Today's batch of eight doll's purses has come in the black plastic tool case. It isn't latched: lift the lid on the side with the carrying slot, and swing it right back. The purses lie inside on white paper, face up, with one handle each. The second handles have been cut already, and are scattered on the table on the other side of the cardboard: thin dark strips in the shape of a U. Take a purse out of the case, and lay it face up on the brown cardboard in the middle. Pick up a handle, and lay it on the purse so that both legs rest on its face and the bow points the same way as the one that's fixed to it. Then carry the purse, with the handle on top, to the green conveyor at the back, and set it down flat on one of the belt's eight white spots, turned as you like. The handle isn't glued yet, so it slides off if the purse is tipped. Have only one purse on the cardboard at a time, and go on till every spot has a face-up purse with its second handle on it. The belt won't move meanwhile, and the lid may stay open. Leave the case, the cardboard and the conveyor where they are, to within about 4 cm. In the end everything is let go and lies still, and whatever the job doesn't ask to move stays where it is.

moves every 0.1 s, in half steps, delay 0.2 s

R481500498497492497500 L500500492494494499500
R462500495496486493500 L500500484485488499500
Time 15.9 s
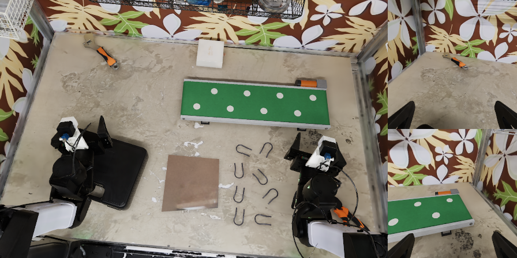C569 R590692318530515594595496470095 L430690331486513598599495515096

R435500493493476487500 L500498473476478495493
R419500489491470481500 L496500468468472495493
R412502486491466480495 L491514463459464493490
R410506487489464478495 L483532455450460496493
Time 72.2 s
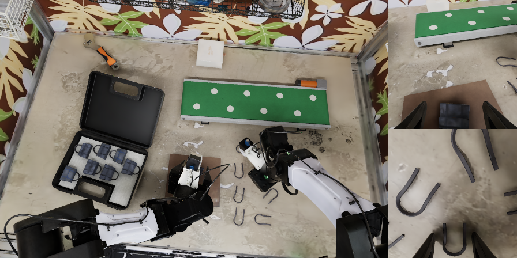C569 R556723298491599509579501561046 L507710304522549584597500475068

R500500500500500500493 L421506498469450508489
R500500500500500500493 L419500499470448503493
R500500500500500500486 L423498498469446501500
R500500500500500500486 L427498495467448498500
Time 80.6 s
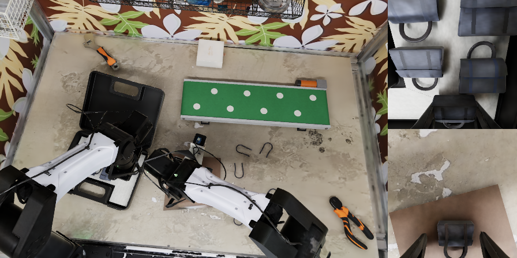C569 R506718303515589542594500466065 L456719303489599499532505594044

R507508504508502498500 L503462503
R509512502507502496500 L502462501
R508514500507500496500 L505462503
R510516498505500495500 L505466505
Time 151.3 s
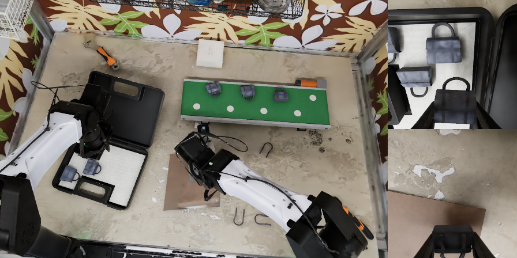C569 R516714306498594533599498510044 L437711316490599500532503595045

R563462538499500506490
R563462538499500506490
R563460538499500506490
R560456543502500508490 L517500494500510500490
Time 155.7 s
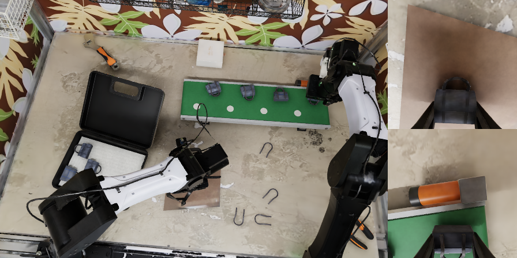C569 R603710363507595531598500479044 L501722293496600509598502518045

hold
hold
hold
hold
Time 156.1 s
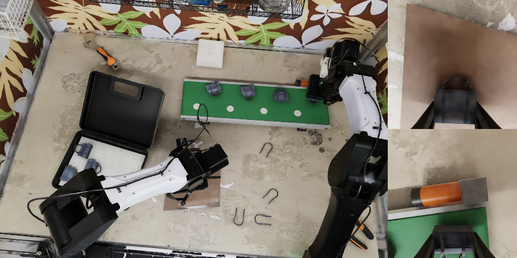C569 R603710364506595531598501480044 L501722293496600509598503517045

R500506500 L500500500500500500524
R500514500 L500498500500500500524
R500516500 L500498500500500500516
R500518498
R500514498498500500514 L500480500
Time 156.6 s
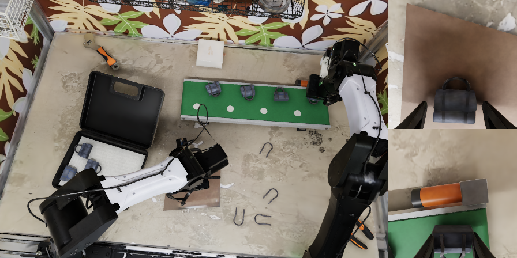C569 R603710364506595532598501480044 L501722293496600509598503517067

R500512498 L500462500
R499508496498500500520 L486440501500494500500
R499506496498500500511 L477420506501488498500
R499486496498500500506 L451426512503476497500
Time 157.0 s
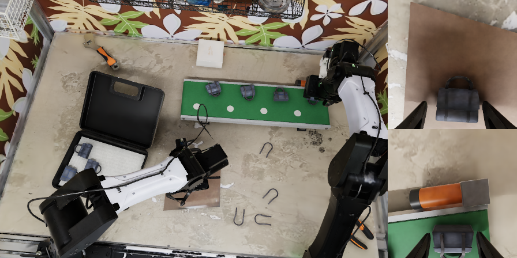C569 R603711364506595532598501480059 L500722292494600508598505517067

R499468496 L432440516503466495500
R491446488496502501500 L412462519503456497493
R483428479496506501500 L402478513500454500493
R462448454492510502500 L406482512502454500490
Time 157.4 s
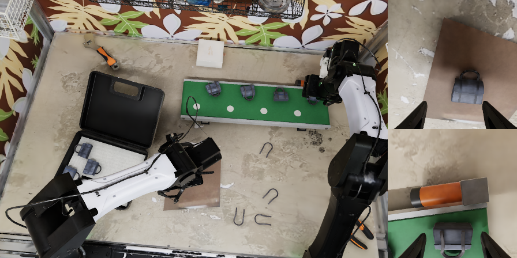C569 R603709364506595532598501480067 L494714293495600508597503526066

R445460435490516502500 L411478515504454499493
R432462424492520502500 L414478517503454497500
R427458429496522499500 L414480517505456497500
R433458434500524498493 L409482516504456499500
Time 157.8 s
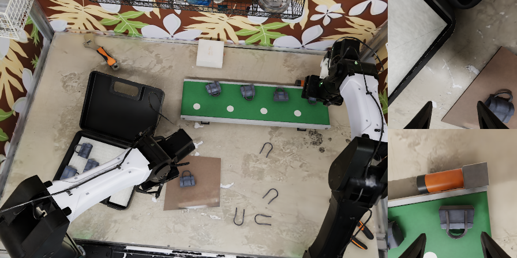C569 R599707358505596526597502476067 L479713295492600505589505546055

R439464436500526498493 L411484515504456499500
R444468437500526498486 L414484517504456499500
R444470437500526498486 L411486513504456499500
R443470436500526498490 L410486511504456499500
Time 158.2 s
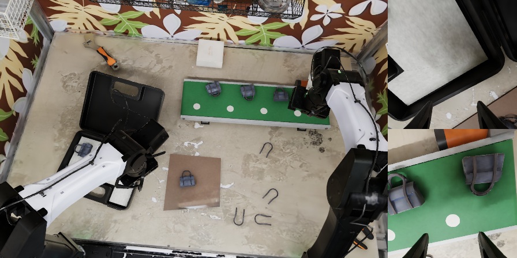C569 R587706346505598520595502468059 L465712298491600504576504565054

R443470436500528498500 L410486511504458499500
R445482435500528498500 L412488511504458499500
R447494435500526498500 L412488511504458501500
R452512438497526497500 L414494510502460501500
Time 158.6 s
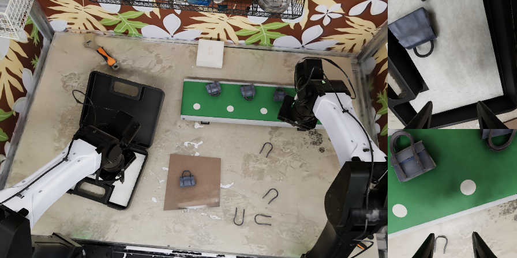C569 R577705337505599516591502459047 L450712301491600502560504580054

R456522445500524498500 L414496510502460501500
R460528454501522498500 L420506509504462501500
R466526461503520497500 L432512510504468501500
R474512476507518496500 L451512510504478501500
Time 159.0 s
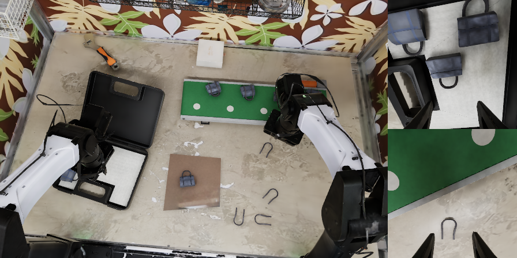C569 R569711326506599510587500451046 L436712302490599499541505591054

R483506488510514498500 L474504512506486501500
R490504492511512495500 L488502509504494501500
R495504495509510496500 L493500506
R493502496509506496500 L492500502
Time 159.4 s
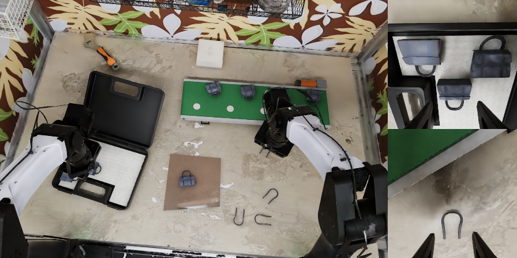C569 R564718321506600508584500445046 L429714303490600499530504595054

R496498499507504496500 L494498501
R500500498507504494500 L494498499
R502500500505504495500 L494498501
R501504498503502495500 L494498501
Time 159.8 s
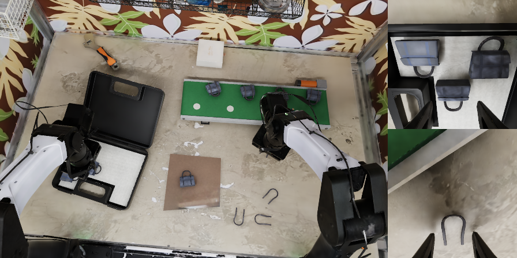C569 R563721320505599509582501443046 L429714304490600500530503595054

R501508496502502493500 L496498501
R502508493501502494500
R502508491501502494500
R502504491499502494500
